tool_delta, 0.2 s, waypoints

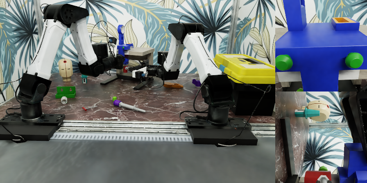R -34 264 1129, -96 1 30, -1 -100 1, 8. L -84 206 1121, 43 -2 90, 90 0 -43, 26. Camera 354, 0 32 95, 100 0 0

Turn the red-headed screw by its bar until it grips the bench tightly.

R495497501499509498497 L496501500500498499474
